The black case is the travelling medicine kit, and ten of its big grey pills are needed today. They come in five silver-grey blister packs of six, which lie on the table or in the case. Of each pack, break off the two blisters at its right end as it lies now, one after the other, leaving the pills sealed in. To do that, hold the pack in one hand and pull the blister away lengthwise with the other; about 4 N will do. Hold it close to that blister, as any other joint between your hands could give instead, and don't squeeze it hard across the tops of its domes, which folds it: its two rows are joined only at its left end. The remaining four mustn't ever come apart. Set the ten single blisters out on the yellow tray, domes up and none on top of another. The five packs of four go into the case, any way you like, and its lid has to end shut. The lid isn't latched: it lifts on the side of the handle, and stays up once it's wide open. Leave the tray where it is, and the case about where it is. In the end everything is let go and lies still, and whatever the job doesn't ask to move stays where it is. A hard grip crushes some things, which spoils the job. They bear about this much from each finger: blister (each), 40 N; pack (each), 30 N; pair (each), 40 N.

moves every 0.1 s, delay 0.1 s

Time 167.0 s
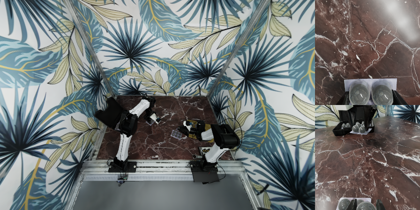C551 R552707350411526538540506591023 L483705365518596479440493420050

R530500494499506497500 L472493515505496499500
R532502493498507497500 L471494515505496499500
R540500495499510497500 L467495515505495500500
R530497496501507498500 L473496513504497500500
R529496497501506498500 L472496514505497500500
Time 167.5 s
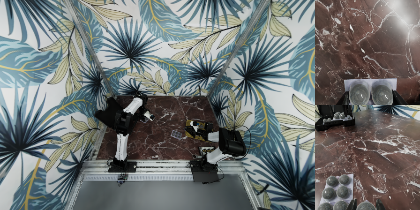C551 R566709350419532549553507584023 L471704370519596481448494415050

R532495499501507497500 L471497515504497500500
R540494501501510496500 L466497516504496500500
R530494499502507497500 L472497515504497500500
R529496498501507497500 L471497516504496501500
R532497499501508497500 L471498517504496501500
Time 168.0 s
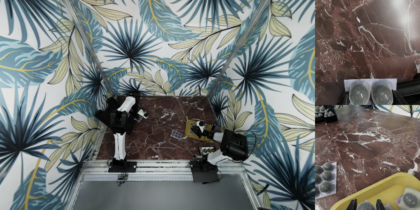C551 R579709350427536558564507577023 L458704374521597485456495411050

R542496502501511496500 L466500518503495501500
R532496501501508496500 L472503515502497501500
R531499500499508496500 L472510514501497501500
R533503500498510496500 L474516514500498501500
R540504501498512495500 L472518516500498501500
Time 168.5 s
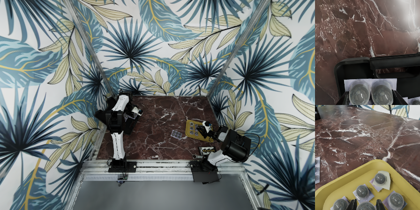C551 R596709352440539569576504564023 L445703379521597489463498407050

R535509501498510496500 L476524517
R525512501499507496500 L482527516
R518514501499504497500 L491529514
R512510501500503497500 L496525514501503501500
R509509502502502496500 L499522514502503501500
